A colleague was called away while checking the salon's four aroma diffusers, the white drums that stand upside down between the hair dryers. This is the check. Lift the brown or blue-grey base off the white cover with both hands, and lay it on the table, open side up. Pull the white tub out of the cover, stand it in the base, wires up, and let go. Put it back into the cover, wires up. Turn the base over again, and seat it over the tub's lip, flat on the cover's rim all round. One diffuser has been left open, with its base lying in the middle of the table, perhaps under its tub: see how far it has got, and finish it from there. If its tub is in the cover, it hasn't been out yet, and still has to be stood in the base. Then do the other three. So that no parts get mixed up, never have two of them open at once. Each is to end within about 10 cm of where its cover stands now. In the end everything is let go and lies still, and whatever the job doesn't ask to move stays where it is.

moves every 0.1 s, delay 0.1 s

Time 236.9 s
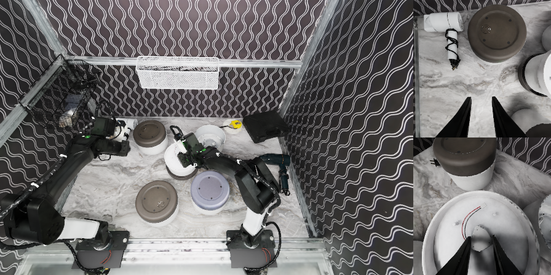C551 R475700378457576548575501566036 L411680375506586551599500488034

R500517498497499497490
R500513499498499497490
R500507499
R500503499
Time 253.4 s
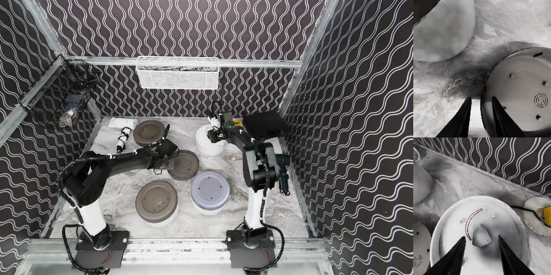C551 R513700415465575557586501552055 L452716378499588547600500502034

R499509500
R499505499
R500501500
hold
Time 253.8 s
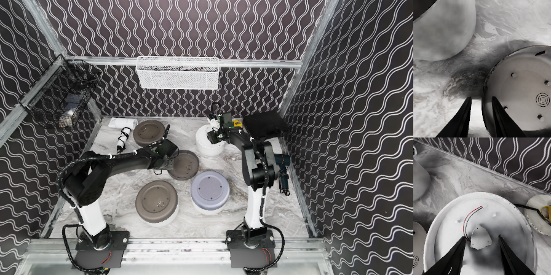C551 R513703415465576555586502552055 L452716378498589546600501502034

hold
R499492500501500500500
R499485500503500501500
R500470500506500502500 L500500500500500500466
R501456500509500502500 L500500500500500500466
R500443497513497502500 L500500500500500500487
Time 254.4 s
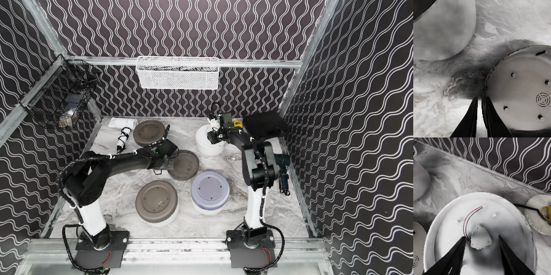C551 R513702415465576556586501552055 L452716378498589546600501502008

R499435494517495502500
R498443487519489501510 L500499500
R497458481519484499510 L500497500
R496470475522477496505 L500486500
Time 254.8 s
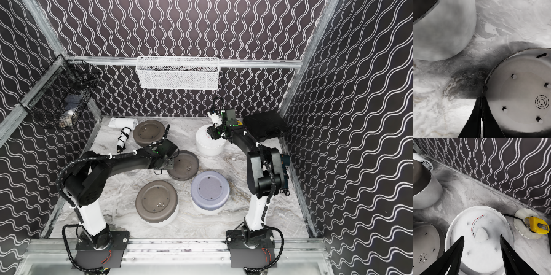C551 R512687414461566564582494556062 L452716378498589546600501502002

R497473473525473494500 L500476500
R496467470532469493500 L500460500
R494458469538467492500 L501446502
R491454466545465490500 L502433503503500497499
